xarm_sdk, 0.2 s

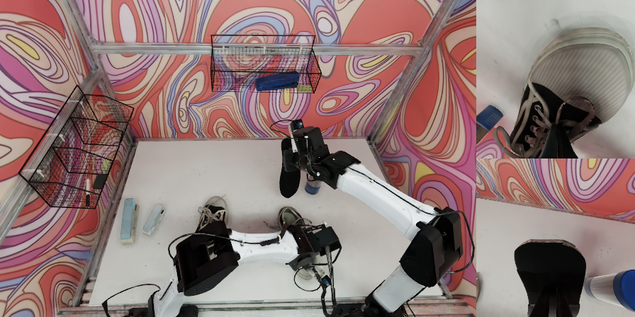R 429 -94 253, 78 13 -62, 18 -98 2, 5. L 185 -115 60, 39 -21 -89, -49 78 -40, 0. Camera -132 95 884, 65 -2 -76, -2 -100 0
right.set_servo_cartesian([428.8, -94.4, 253.2, 178.0, -51.8, 11.9])
right.set_gripper_position(50)
left.set_servo_cartesian([184.6, -115.1, 60.4, -156.0, 11.7, -142.6])
left.set_gripper_position(0)

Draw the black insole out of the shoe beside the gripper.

right.set_servo_cartesian([461.7, -94.6, 278.5, 179.5, -63.4, 9.5])
right.set_gripper_position(0)
left.set_servo_cartesian([193.3, -119.6, 91.0, -153.2, 10.5, -139.2])
